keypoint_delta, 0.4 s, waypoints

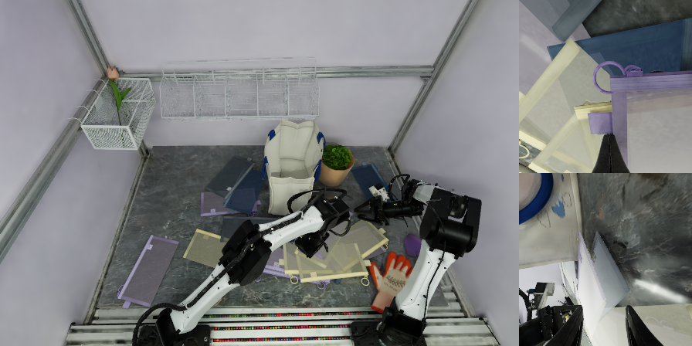R 370 840 493, -81 55 20, 54 83 -13, 42. L 167 860 360, -4 100 -3, 71 4 71, 0. Camera 900, 0 78 63, 100 0 0

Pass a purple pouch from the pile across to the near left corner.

R500500500499496499497497497 L498504500498500501498500501
